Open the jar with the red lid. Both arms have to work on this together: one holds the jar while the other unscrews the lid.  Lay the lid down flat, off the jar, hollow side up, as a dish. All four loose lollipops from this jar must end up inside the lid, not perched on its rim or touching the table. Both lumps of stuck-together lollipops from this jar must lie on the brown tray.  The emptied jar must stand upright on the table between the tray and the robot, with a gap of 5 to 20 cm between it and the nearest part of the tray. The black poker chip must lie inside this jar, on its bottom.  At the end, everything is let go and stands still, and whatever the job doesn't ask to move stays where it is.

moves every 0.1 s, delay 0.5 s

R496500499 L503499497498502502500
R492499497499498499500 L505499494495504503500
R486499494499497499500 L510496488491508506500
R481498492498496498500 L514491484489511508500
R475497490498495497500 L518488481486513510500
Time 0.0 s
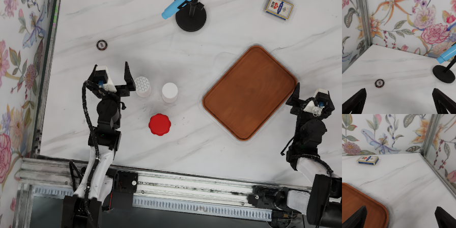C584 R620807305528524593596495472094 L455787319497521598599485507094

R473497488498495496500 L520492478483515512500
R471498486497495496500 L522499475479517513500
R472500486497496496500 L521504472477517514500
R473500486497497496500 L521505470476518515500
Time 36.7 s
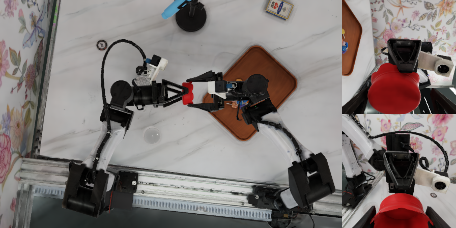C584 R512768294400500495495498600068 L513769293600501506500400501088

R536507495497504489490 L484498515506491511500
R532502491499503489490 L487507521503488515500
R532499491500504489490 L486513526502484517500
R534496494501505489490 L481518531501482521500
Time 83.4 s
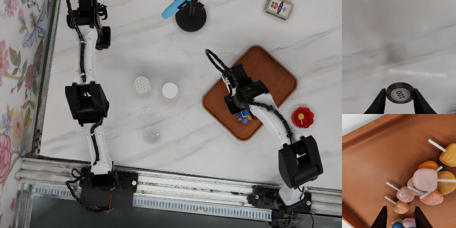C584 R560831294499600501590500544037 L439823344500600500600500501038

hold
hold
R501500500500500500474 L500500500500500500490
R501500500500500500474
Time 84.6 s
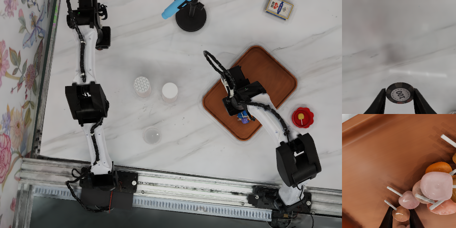C584 R559833293500600500590500544022 L439823344500600500600500501039

R506445502504498501490 L500500500500500500490
R512446499505497501490
R527459494505494501490 L500500500500500500504
R538470493506491501490
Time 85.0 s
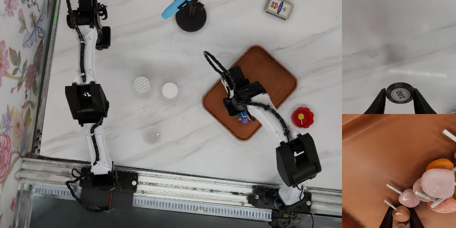C584 R560833292501600498590500544022 L439823344500600500600500501038

R534480495505493500490
R535485494505491500490 L500500500500500500490
R534486497507489500490
R541487494508488500490 L500500500500500500504
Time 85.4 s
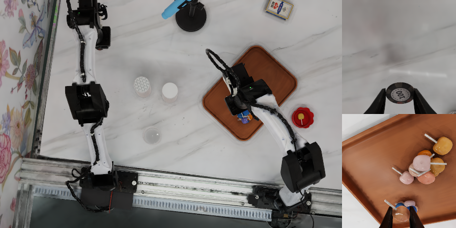C584 R560821292499600501589500545022 L439823344500600500600500501038

R546485496508489501490
R545486497507489501490
R544489496506489500490 L500500500500500500490
R528492497504491500490
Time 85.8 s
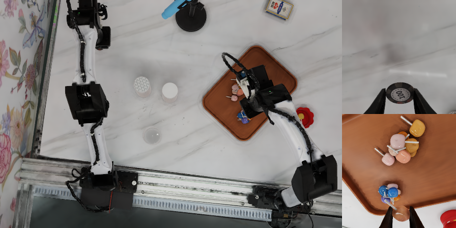C584 R571817290499600503587500550022 L439823344500600500600500501038

R527494495502491500490 L500500500500500500504
R530494494501492500490
R538496490500493500490
R530494492501495500490
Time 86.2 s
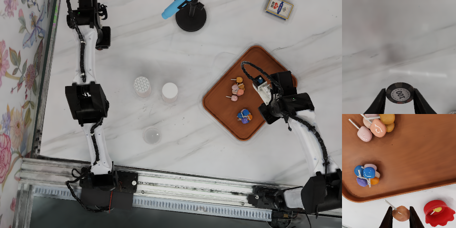C584 R586815287499600506583497555022 L439823344500600500600500501038

R528494490500494500490 L500500500500500500490
R527494489499493500490
R530496487498494499490 L500500500500500500504
R524495489499496500490
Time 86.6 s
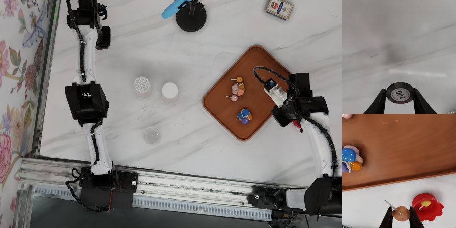C584 R597815285499600506580497560022 L439823344500600500600500501039

R519496490499495500490
R516496490498495499490 L500500500500500500490
R517496490498496499490 L500500500500500500504
R516496491498497499490
